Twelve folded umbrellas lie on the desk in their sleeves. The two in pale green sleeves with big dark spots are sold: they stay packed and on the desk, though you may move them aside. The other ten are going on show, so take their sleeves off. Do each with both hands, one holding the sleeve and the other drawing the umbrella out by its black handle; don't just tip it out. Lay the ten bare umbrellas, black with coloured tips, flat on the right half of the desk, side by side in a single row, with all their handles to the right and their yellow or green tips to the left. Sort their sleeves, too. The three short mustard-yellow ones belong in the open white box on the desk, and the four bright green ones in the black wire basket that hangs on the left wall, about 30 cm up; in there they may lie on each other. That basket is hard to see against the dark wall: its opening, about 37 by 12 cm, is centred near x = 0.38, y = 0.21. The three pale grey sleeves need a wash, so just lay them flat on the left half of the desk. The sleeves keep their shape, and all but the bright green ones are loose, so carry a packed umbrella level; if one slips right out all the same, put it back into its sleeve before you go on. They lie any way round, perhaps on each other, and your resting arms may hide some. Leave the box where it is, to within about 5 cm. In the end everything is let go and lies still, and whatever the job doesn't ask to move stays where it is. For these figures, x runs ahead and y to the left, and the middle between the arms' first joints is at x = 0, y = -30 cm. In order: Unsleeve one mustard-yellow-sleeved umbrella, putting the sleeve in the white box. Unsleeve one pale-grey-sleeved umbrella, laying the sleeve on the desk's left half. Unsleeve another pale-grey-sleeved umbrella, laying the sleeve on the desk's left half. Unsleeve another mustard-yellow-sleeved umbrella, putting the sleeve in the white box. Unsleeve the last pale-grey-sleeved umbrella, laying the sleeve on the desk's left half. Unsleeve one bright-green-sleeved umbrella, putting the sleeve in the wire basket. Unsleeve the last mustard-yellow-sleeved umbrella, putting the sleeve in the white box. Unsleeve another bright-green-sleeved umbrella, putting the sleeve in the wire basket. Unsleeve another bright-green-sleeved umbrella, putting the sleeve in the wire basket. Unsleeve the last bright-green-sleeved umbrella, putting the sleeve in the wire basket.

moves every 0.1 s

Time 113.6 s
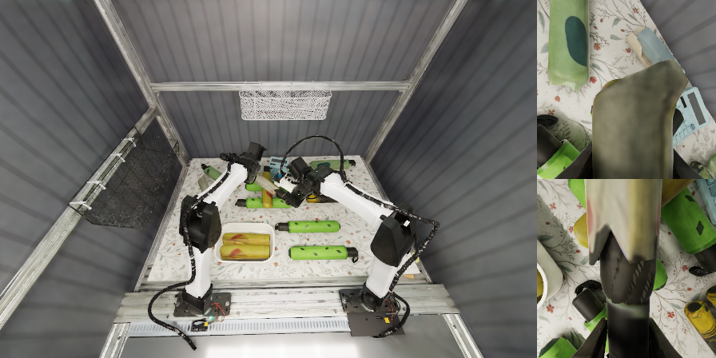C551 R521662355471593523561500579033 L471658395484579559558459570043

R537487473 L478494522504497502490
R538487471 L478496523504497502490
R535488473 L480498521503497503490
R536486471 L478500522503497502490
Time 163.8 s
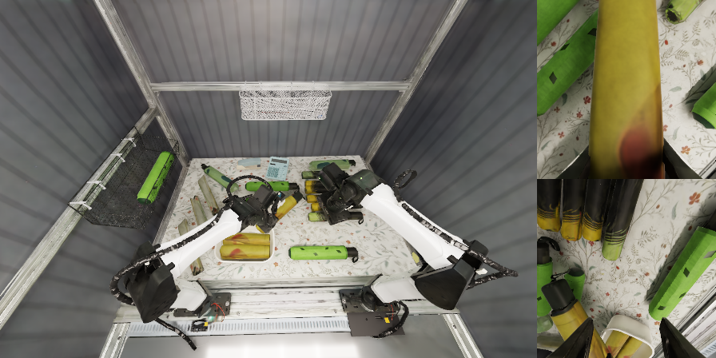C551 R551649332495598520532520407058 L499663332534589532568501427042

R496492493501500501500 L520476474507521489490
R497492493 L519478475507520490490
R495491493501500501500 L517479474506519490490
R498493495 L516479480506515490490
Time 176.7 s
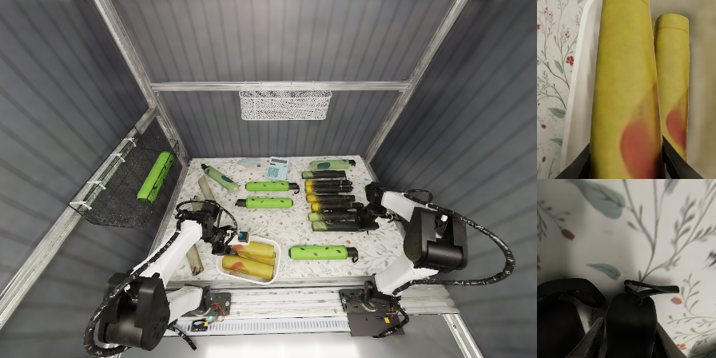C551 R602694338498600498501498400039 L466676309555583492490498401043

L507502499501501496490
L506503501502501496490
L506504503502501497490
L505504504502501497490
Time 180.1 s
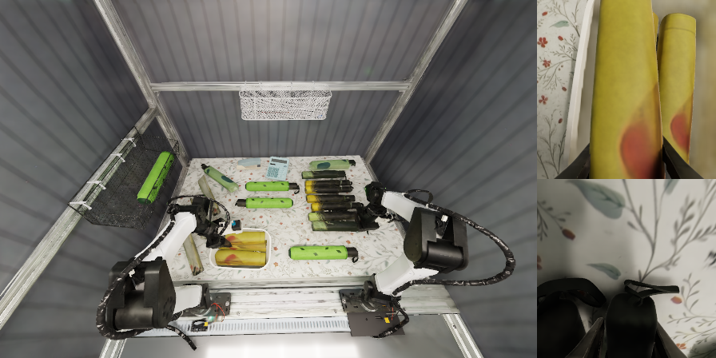C551 R602693338498600498500498400039 L457677318551586499507495400043

L508479512506497492490
L509480512506497492490
L509480513506497492490
L510480513506497492490
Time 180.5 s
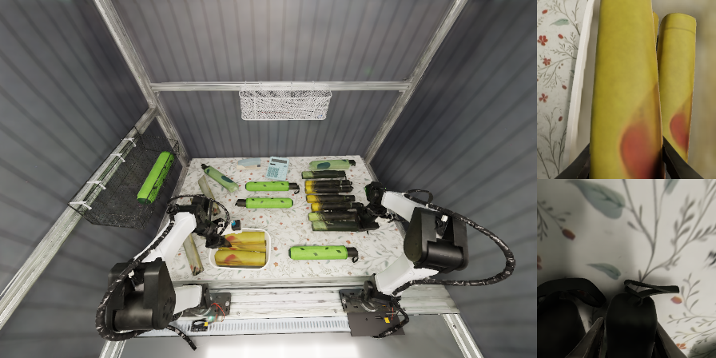C551 R602693338498600498500498400039 L457676318551586500508495400043

L510481513506498492490
L510484510505498491490
L510489506503499491490
L510492503502500492490
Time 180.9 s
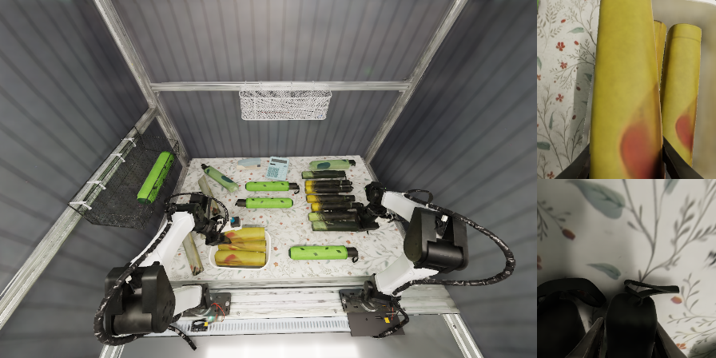C551 R602693338498600498500498400039 L457673320553585504510498401043

L509494502502501494490
L507496502501501496490
L504498501
L502499501
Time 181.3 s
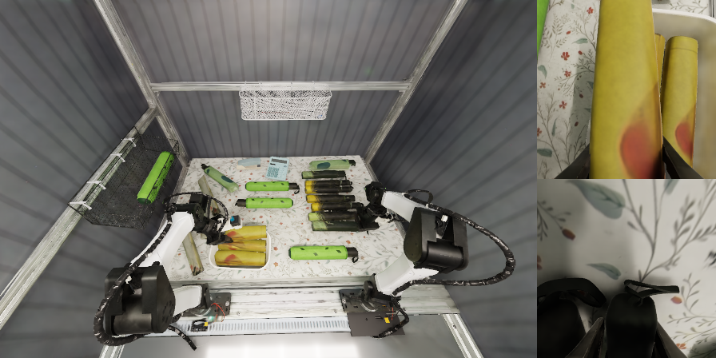C551 R602693338498600498500498400039 L459672320557582505510499401043

hold
hold
hold
hold
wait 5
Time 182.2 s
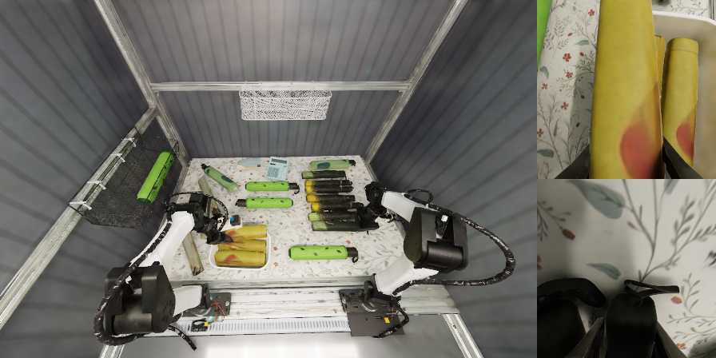C551 R602693338498600498500498400039 L459671321557582505510499401043

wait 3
L500497495500501500490
L500494490500503499490
L500494480500506498490
L501494472501508497490
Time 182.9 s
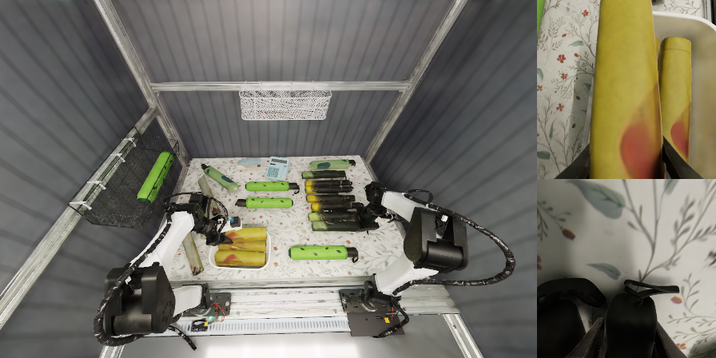C551 R602693338498600498500498400039 L459671319557582503507499400043

L502496468501509496490
L503501465499509495490
L503503472498506496490
L503506480498504496490
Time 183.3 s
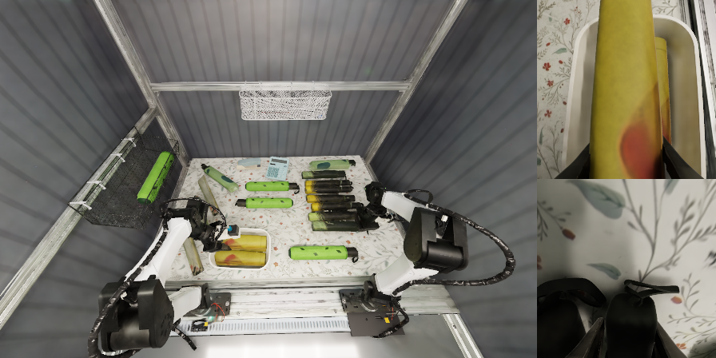C551 R602693338498600498500498400039 L459670312559581500499501400043

L502508488498501497490
L502512490498500497490
L502514493
L502512495
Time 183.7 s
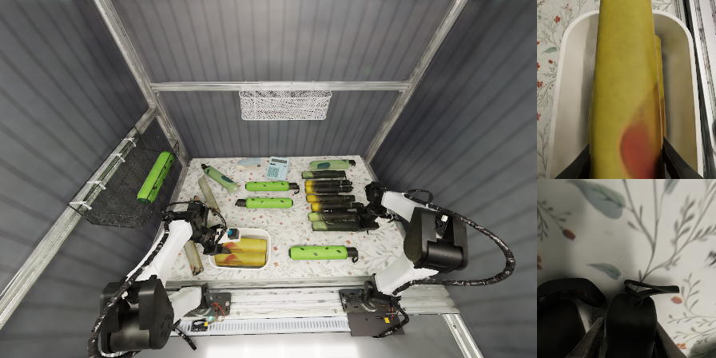C551 R602693338498600498500498400039 L459673310559581498498499400043

L502511497
L502510497
L502511496
L501512496
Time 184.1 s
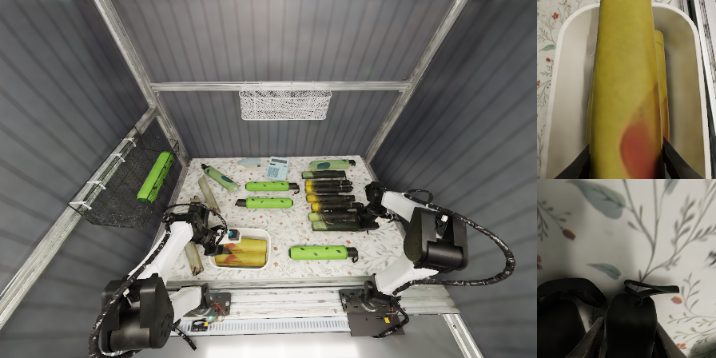C551 R602693338498600498500498400039 L459675310559581499498500400043

L502512496
L502509496
L502506496
L502504496
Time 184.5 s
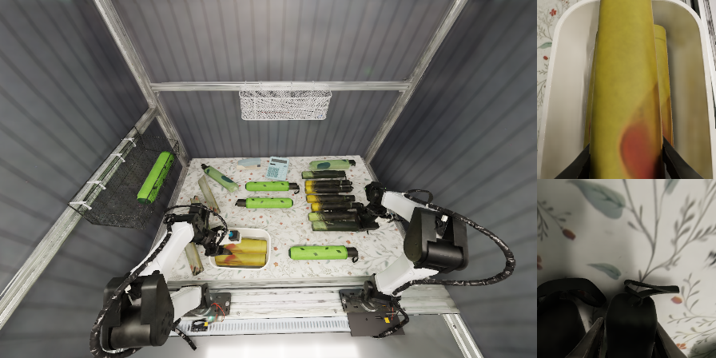C551 R602693338498600498500498400039 L459677311559581499498501400043

L502504495
L502504494498500498490
L502504494498500498490
L501503495
